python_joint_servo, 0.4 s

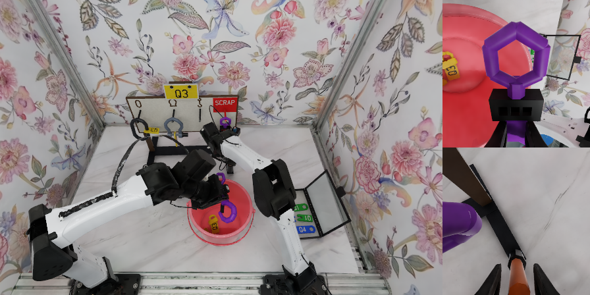R joints 33 130 113 -57 29 55, 464 -100 105, 46 -27 -84, -46 -89 3, 35. L joints -57 90 86 -47 11 -73, 201 -63 246, 19 -61 -77, 14 -76 64, 20. Camera -130 -55 880, 64 0 -77, 0 -100 1
right.servo_j([0.572, 2.264, 1.971, -0.994, 0.499, 0.964])
right.gripper.move(0.035)
left.servo_j([-1.001, 1.573, 1.496, -0.814, 0.185, -1.273])
left.gripper.move(0.020)

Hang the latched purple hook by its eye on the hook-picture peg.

right.servo_j([0.597, 2.172, 1.983, -1.096, 0.488, 0.919])
right.gripper.move(0.036)
left.gripper.move(0.000)
